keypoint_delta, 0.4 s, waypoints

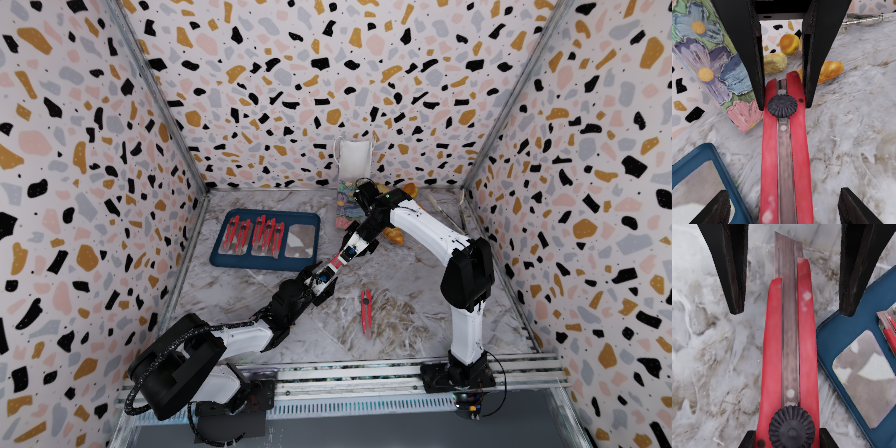R 52 724 457, -52 84 -14, -74 -36 57, 33. L -7 740 399, 56 22 80, 71 37 -60, 62. Camera 882, 2 79 62, 100 -3 0

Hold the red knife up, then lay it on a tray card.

R500500500476489520525512482 L499499498503506495498502501
